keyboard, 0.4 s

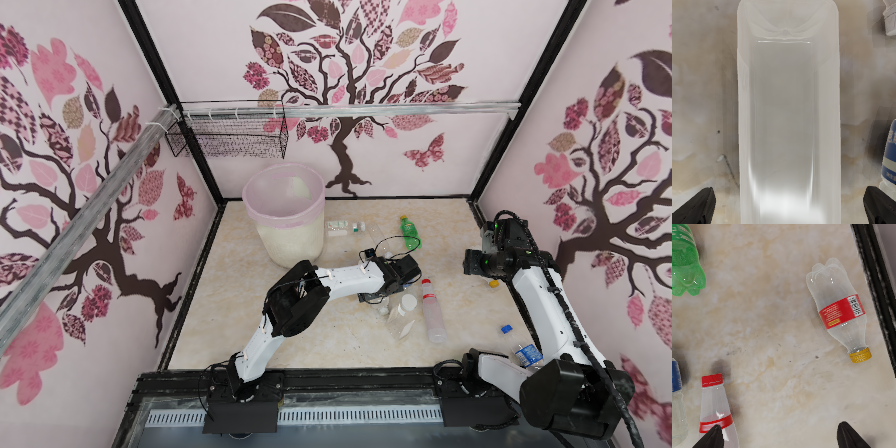R 405 680 426, 9 86 51, 98 0 -19, 65. L 122 815 432, -1 90 44, 97 -10 23, 88. Camera 868, -1 75 66, 100 1 0

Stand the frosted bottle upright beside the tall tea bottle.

L> a1 f11 w3 j1
